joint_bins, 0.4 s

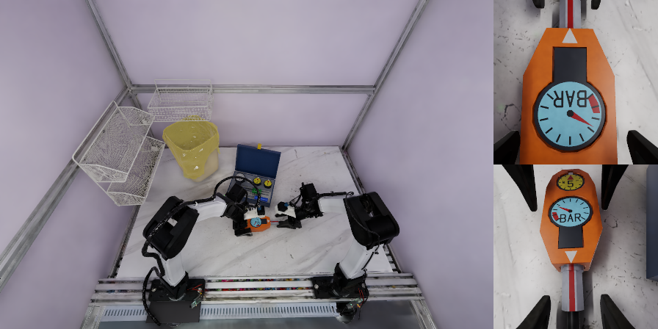R joints 13 102 44 -18 -51 -70, 261 -103 28, -4 79 -62, 100 2 -4, 44. L joints -36 103 55 -24 25 47, 250 31 25, -2 -52 -86, -100 -3 4, 92. Camera -128 64 901, 64 -2 -77, -2 -100 2

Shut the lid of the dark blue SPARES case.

127 101 127 121 121 132 122 133 115 139 134 123 103 254
